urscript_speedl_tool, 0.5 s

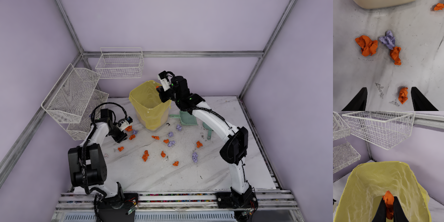R -39 570 614, -63 34 70, 74 -1 67, 8. L -268 812 468, 19 93 32, 66 12 -74, 60. Camera 904, 0 78 63, 100 0 0

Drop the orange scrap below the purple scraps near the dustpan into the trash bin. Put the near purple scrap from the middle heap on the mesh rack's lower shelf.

speedl(in_tool([-0.006, -0.013, 0.032, 0.01, 0.06, 0.00]), a=5) # right
rq_move(242) # right
speedl(in_tool([0.001, 0.012, 0.013, -0.08, 0.14, -0.11]), a=5) # left
rq_move(89) # left
